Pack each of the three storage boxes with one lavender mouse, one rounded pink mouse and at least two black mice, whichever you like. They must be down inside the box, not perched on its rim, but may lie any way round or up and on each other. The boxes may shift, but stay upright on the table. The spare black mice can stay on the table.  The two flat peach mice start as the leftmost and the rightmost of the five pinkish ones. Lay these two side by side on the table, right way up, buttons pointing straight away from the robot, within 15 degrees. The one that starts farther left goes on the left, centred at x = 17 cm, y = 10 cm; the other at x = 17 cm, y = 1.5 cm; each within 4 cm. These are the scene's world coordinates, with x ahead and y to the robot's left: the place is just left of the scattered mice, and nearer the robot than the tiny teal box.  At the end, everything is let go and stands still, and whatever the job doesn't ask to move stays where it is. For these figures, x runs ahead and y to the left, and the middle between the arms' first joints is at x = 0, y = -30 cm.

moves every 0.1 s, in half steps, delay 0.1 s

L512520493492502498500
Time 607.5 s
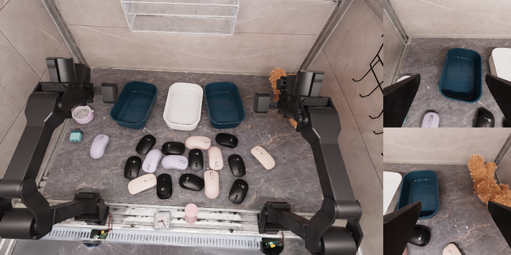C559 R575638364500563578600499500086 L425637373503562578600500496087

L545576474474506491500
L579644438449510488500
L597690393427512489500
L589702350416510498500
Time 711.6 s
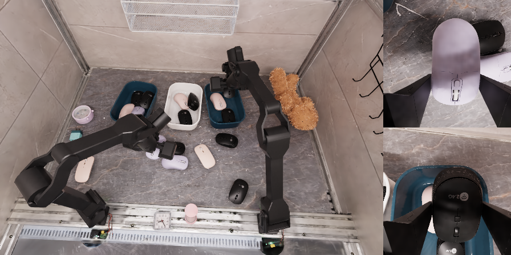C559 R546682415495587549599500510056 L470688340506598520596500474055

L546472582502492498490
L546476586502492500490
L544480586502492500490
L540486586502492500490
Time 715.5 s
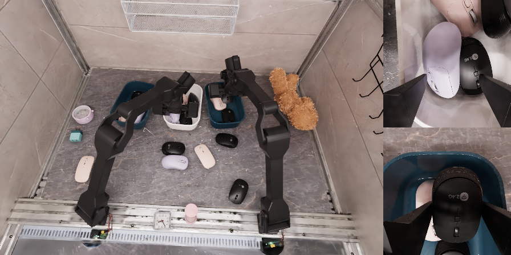C559 R546692415495587549599500510056 L490695385503597525599499490069

R500508500500500502514 L502472500
R500498500500500500512 L500474498
R500490498 L498474500
R500482498 L498476498
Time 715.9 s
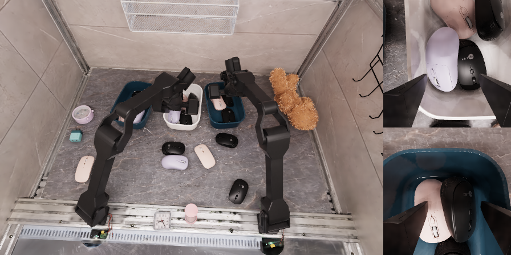C559 R546693415495587549599500510068 L490689385503597525599499490069

R500482500 L500474498
R500480500 L500476498
R500480500 L500474500
R500480498 L500476500500500502508
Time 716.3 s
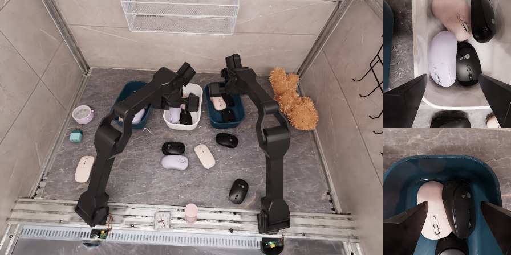C559 R546689415495587549599500510068 L490684385504597526599499490069

R500478500 L500476498500500502508
R500478500 L500474498500500500505
R500480500 L500474498
R500490498 L500486500
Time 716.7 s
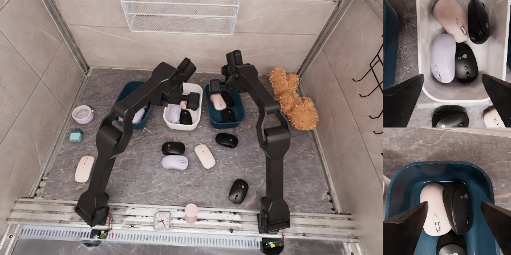C559 R546685415495587549599500510068 L490678385503597526599500490077

hold
hold
hold
hold
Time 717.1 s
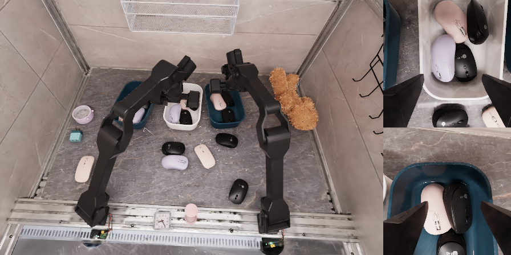C559 R546684415495587549599500510068 L490677385503597526599500490077

hold
L504504496498498500500
L515508483494494496500
L533514470490490492500
L546522454486484491500
L555528439481478489500
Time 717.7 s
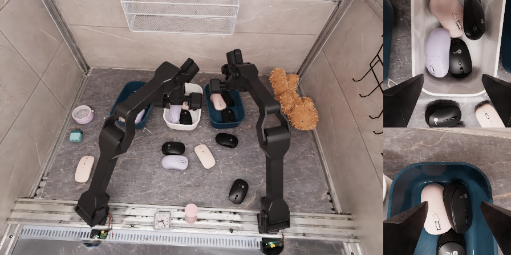C559 R546684415495587549599500510068 L494679381505598522600496495077

L561530427477474489500
L562532419474472491500
L562532413472470493500
L558532409472470495500
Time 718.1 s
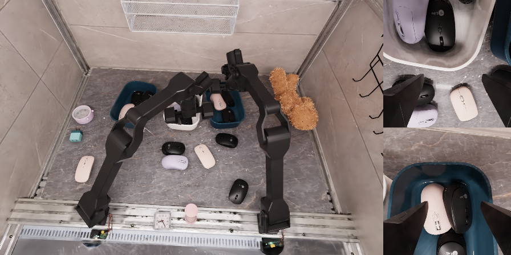C559 R546684415495587549599500510068 L506685367508599508599491514077

L552528409474470499500
L544526416474470501500
L536520422476474503500
L529516435480478503500
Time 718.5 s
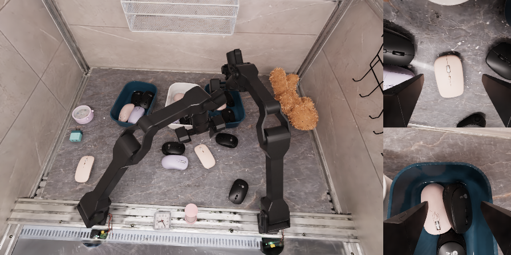C559 R546684415495587549599500510068 L516690349509599492593495536077

L520514451486482505500
L513508469492490502500
L503504488
hold
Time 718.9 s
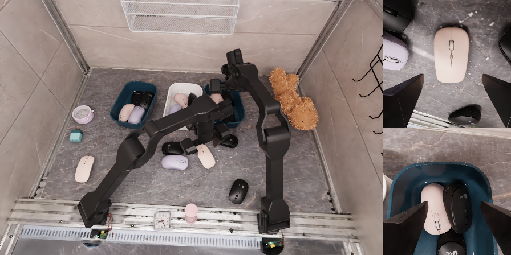C559 R546684415495587549599500510068 L520692340507599485589500546077

hold
hold
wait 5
L500510500
L500522500
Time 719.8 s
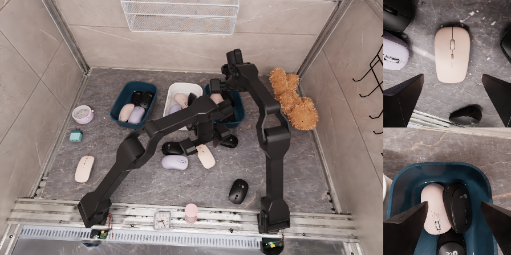C559 R546684415495587549599500510068 L520693340507599485589500546077

L500526502
L500526502
L500526502
L500528502
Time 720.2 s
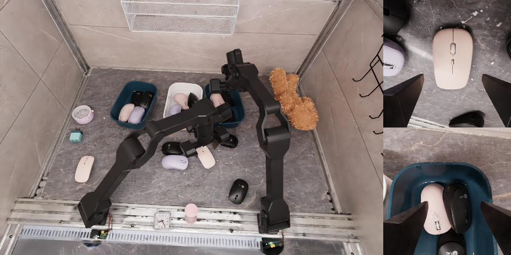C559 R546684415495587549599500510068 L520697341508599485589500546077

L500528500
L500528500
L500526502
L502522500
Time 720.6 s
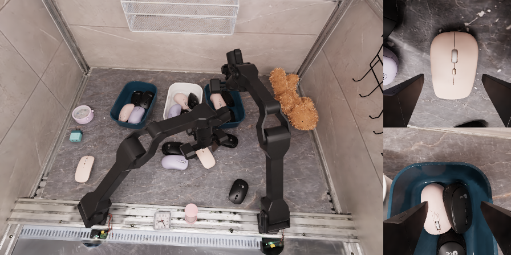C559 R546684415495587549599500510068 L520703341508599485589500546077

L500514500500500500462
L500508500500500500462
L500496500500498500477
L500486502500500500488
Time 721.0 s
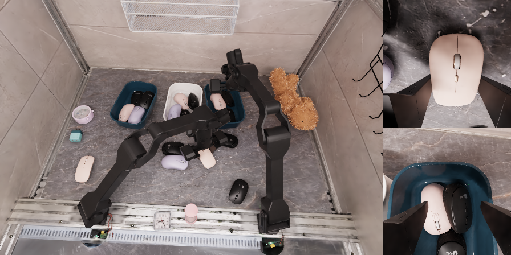C559 R546684415495587549599500510068 L520705341508599485589500546051

L500480500500500500489
L500474500500500500489
L498474500
L500472502
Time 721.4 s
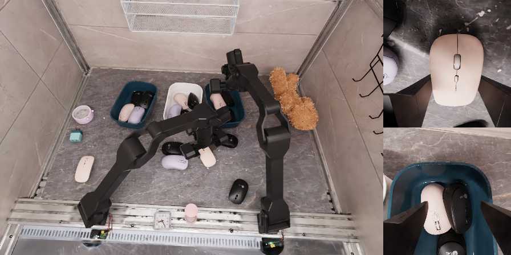C559 R546684415495587549599500510068 L520702341507599485589501546051

L500472500
L500472500
L500474500
L500472500
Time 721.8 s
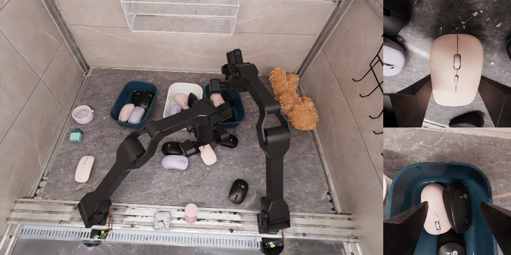C559 R546684415495587549599500510068 L520696341507599485589501546051

L500472500
L500472500
L498484500
hold
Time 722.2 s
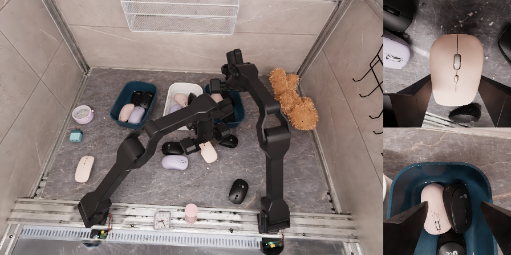C559 R546684415495587549599500510068 L520691341507599485589500546051

hold
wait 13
L496500504
L484496511500502500490
L465494524502504500490
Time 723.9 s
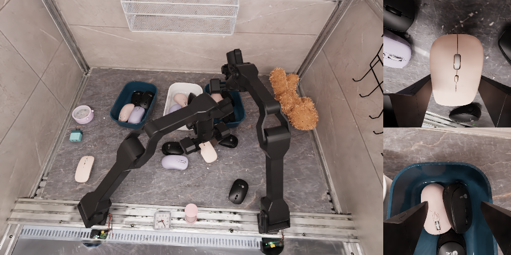C559 R546684415495587549599500510068 L519691341507599484589501546051

L446490535504508500490
L426488540504510500490
L410486542504510500490
L396484541504512502490
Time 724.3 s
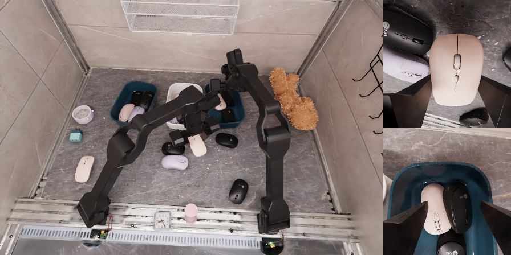C559 R546684415495587549599500510068 L507688347507599485591500541051

L382486536504514502490
L371488530504516502490
L363492518504518502490
L360496505502518504490
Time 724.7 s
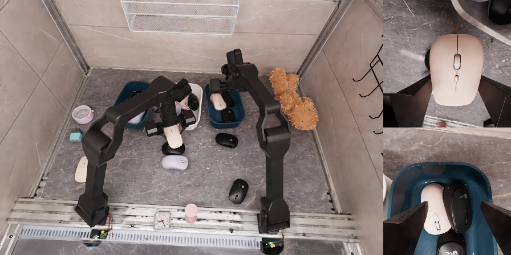C559 R546684415495587549599500510068 L483685354505599487595499532051

L359498489502518504490
L361502476500518502490
L366508464500520502490
L376512452498518502490
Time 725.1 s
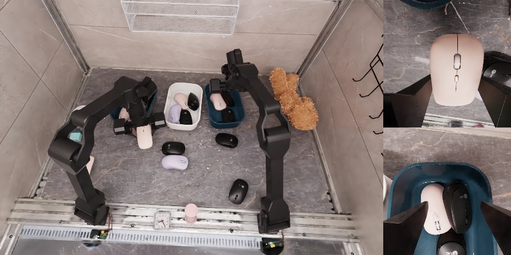C559 R546684415495587549599500510068 L455685351503599487598500519051

L389516443498518502490
L403520438498518500490
L415520436498516500490
L429520435498514500490
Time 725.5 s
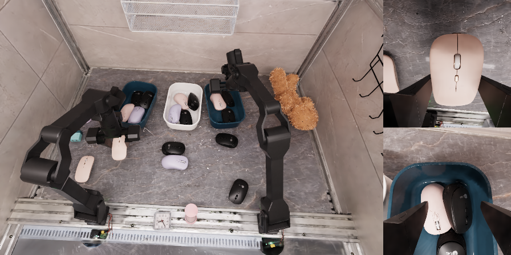C559 R546684415495587549599500510068 L433688339501599485600500507051

L441522439498512500490
L453522446496512500490
L466518456496510500490
L476512467498506500490
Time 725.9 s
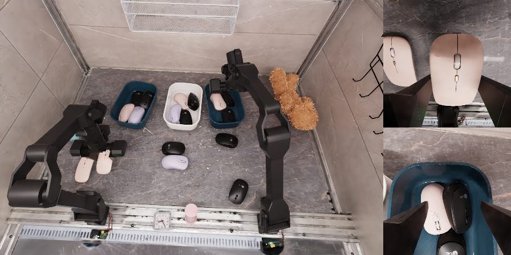C559 R546684415495587549599500510068 L422691328500599483600500499051

L487506481
L496502494
hold
hold
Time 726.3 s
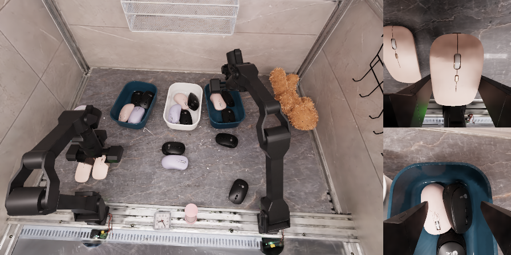C559 R546684415495587549599500510068 L420693324500599483600499497051

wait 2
R484500493500494500500
R442504467494476496500
R384506425490454492500
R338508381485434489500
R320512342483420485500
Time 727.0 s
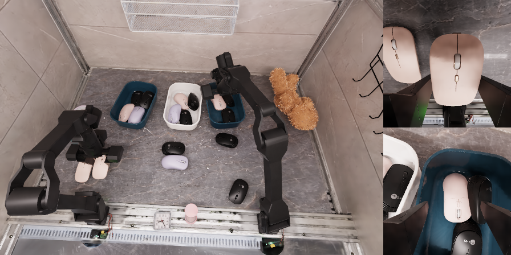C559 R531685405488590543595498531068 L420692324500599483600499497051

R325512310481410483500
R346514289483406483500
R376512282485406485500
R410510288487412485500
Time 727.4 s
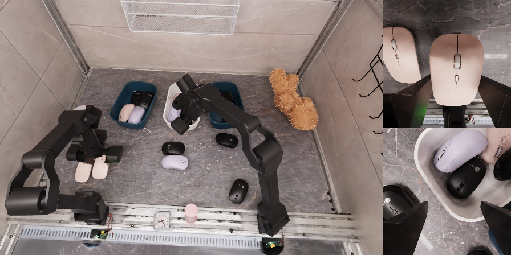C559 R498686367478595521558496581068 L420692324500599483600499497051

R443508314487426487500
R469508357492444490500
R486506415494466494500
R496502466498486498500
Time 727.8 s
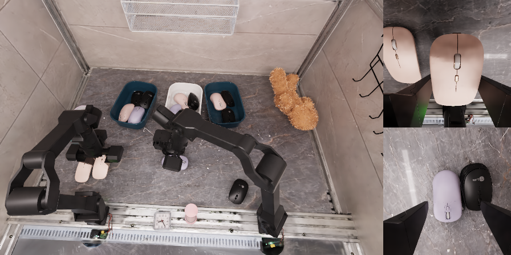C559 R488687333480598503514500599068 L420692324500599483600499497051

R500500494
hold
hold
hold
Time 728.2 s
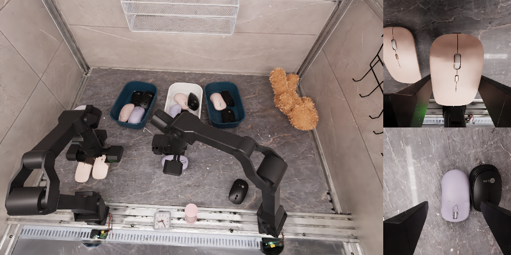C559 R487687331480598502511500599068 L420692324500599483600499497051

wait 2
R502510500
R500518502
R500524500
R500526500
R500526500
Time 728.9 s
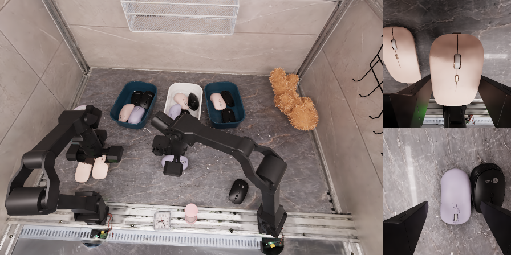C559 R488691331480598502511500599068 L420692324500599483600499497051

R498524498
R498524498
R500526500
R500516500
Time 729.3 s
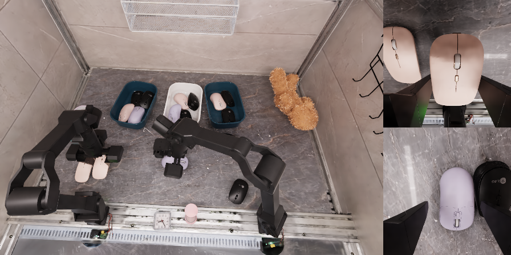C559 R487696331480598502511500599068 L420692324500599483600499497051

R500514500
R498516500
R500516500
R500514500
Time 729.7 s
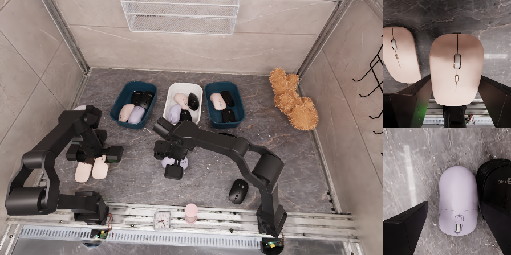C559 R487699331480598502511500599068 L420692324500599483600499497051

R500514500
R498510498
R500506500
R500506500
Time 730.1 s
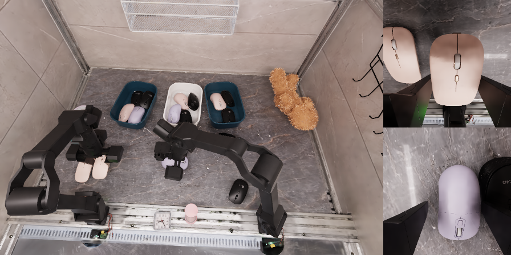C559 R487701331480598502511500599068 L420692324500599483600499497051

R500504494
R497502488
R500500492
R500500492
